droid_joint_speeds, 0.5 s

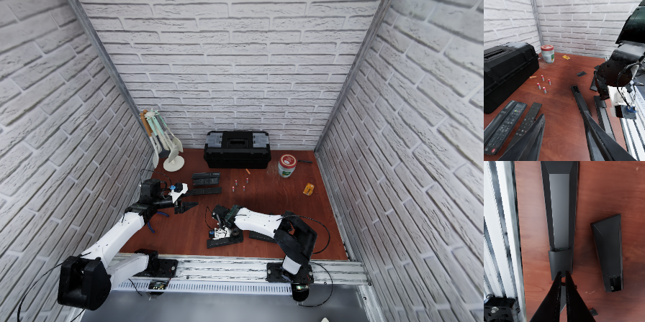R joints 61 95 59 -53 -1 -41, 139 -55 53, -1 4 -100, 98 19 0, 6. L joints -4 62 36 -12 59 33, 253 131 208, 31 -90 -31, -94 -33 1, 56. Camera -112 -102 932, 63 2 -77, 3 -100 -1

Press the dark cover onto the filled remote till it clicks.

[0.02, 0.07, -0.09, 0.15, 0.00, 0.02, 0.93, 0.00, 0.00, 0.00, 0.00, 0.00, 0.00, 0.41]
